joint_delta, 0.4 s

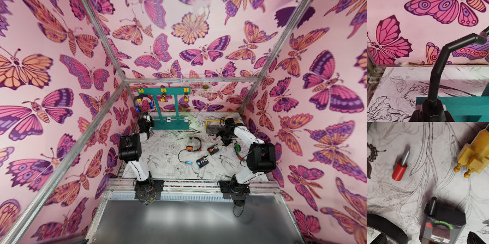R joints 3 96 70 -57 -13 55, 321 -250 86, 11 23 -97, -76 -60 -23, 74. L joints 10 108 56 38 9 4, 527 374 146, 97 2 -25, 2 -100 -3, 20. Camera -107 35 872, 63 3 -78, 2 -100 -2

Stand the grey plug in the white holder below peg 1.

R521543538410490574499 L502506491514511487486
